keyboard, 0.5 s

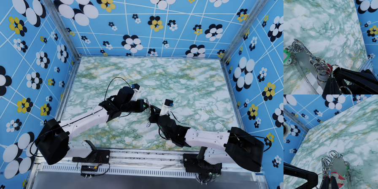R 54 774 359, -40 30 86, 79 59 17, 3. L 19 764 365, 75 60 29, 66 -68 -31, 1. Camera 918, -1 87 50, 100 1 0

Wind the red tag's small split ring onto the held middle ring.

R> d1 r2 s2 k1 q1 x3 L> x1
